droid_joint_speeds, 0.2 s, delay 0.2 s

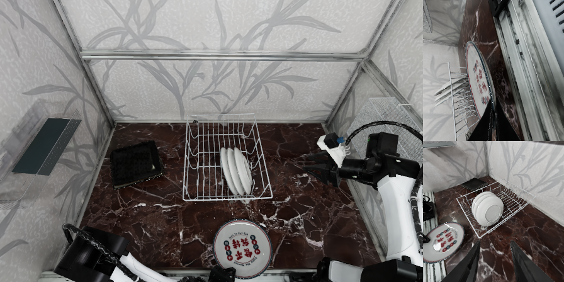R joints -18 71 75 -67 -56 -58, 283 -250 296, 49 72 -49, 82 -57 -1, 47. L joints -108 83 33 -9 -47 25, 25 -7 70, 58 -56 -59, -58 21 -78, 4. Camera -117 65 882, 64 -1 -77, 0 -100 1

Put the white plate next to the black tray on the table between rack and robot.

[0.00, 0.00, 0.00, 0.00, 0.00, 0.00, 0.50, 0.05, 0.11, -0.03, 0.12, 0.02, 0.06, 1.00]
